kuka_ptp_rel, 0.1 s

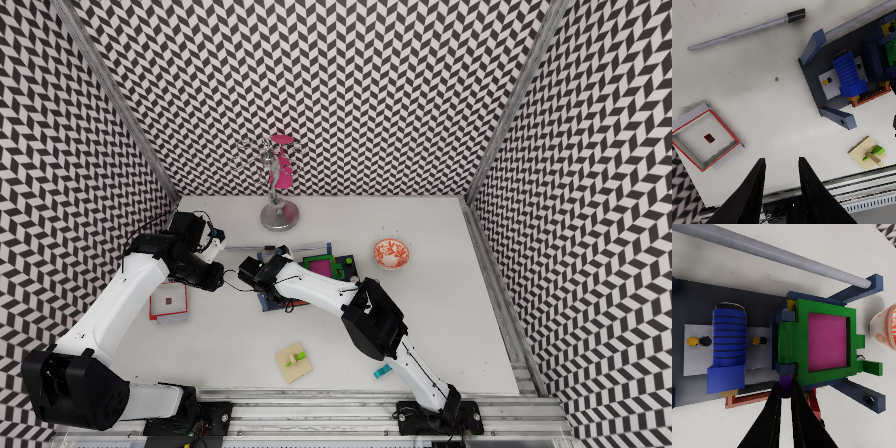R joints 59 131 114 -68 33 43, 318 43 77, 49 -24 -84, 16 -92 35, 11. L joints -7 80 73 -68 2 8, 286 264 167, 25 -6 -97, -26 -97 0, 33. Camera -107 -60 880, 63 0 -77, 0 -100 -1

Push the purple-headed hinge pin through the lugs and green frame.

R: PTP_REL {A1 0.52, A2 -0.55, A3 -1.19, A4 2.45, A5 1.40, A6 0.53}
R: GRIP(26.0)
